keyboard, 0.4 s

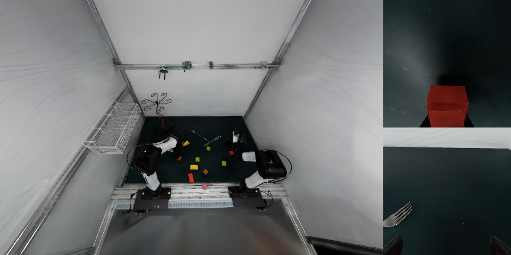R 359 808 539, -6 43 90, 100 2 5, 93. L -113 857 393, -1 100 -3, 56 3 83, 31. Camera 886, 0 77 64, 100 0 0

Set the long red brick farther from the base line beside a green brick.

L> d40 r28 w3 i1 e9 x31
